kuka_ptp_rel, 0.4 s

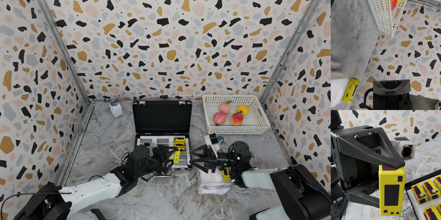R joints 18 86 22 63 -67 22, 240 -63 183, 10 100 -2, 92 -10 -38, 59. L joints -43 72 30 23 13 -101, 252 14 176, 52 -80 -30, 39 -10 92, 60. Camera -126 47 873, 67 0 -74, 1 -100 0

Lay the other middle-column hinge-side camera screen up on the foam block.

R: PTP_REL {A1 0.11, A2 0.39, A3 -0.11, A4 0.95, A5 0.25, A6 0.60}
R: GRIP(59.6)
L: PTP_REL {A1 0.11, A2 -0.10, A3 0.15, A4 -0.33, A5 0.24, A6 0.01}
L: GRIP(46.6)
